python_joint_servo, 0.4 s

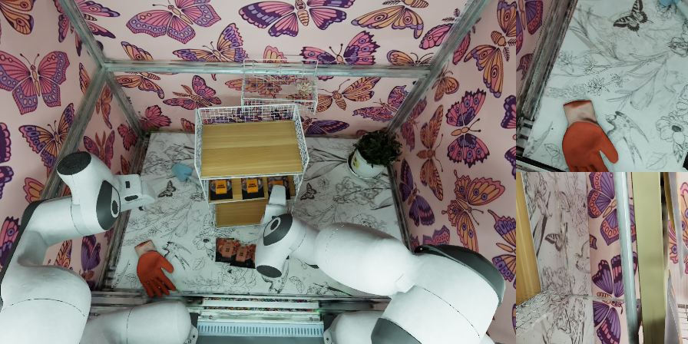R joints 0 -5 45 -152 -111 131 105, 402 -47 227, 91 -12 -39, 39 -4 92, 76. L joints 12 -39 7 -158 5 119 41, 312 411 318, 0 0 -100, 33 -94 0, 78. Camera 0 20 1133, 49 0 -87, 2 -100 1
right.servo_j([-0.009, -0.080, 0.785, -2.661, -1.933, 2.294, 1.828])
right.gripper.move(0.076)
left.servo_j([0.211, -0.680, 0.117, -2.754, 0.079, 2.075, 0.716])
left.gripper.move(0.078)

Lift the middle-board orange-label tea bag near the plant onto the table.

right.servo_j([0.007, -0.094, 0.801, -2.696, -1.899, 2.272, 1.855])
right.gripper.move(0.078)
